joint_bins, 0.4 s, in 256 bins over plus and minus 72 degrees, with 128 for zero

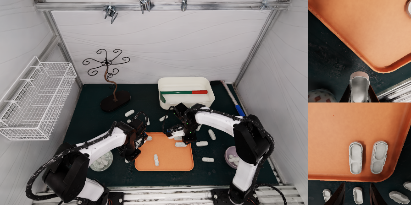R joints 35 106 75 -60 1 -54, 272 -117 62, -1 -2 -100, 100 -1 -1, 38. L joints -35 83 50 -59 0 10, 182 180 65, -1 1 -100, -70 -71 0, 23. Camera -142 77 865, 65 -3 -76, -3 -100 1

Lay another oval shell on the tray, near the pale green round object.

117 121 119 130 128 115 107 127 147 147 127 128 147 48
